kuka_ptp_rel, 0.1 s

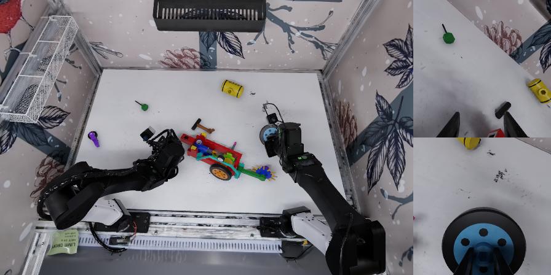R joints 13 62 35 -18 6 -13, 310 -250 124, 73 6 -68, 29 -93 22, 22. L joints -47 83 27 22 -51 -65, 314 154 107, 93 14 -34, 32 -77 56, 46. Camera -100 -22 908, 45 3 -89, 4 -100 -1

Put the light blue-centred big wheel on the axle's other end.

R: PTP_REL {A1 2.67, A2 -0.44, A3 -0.63, A4 2.15, A5 0.86, A6 -1.83}
R: GRIP(0.0)
L: PTP_REL {A1 1.40, A2 0.49, A3 3.10, A4 -2.89, A5 4.04, A6 3.00}
L: GRIP(46.1)
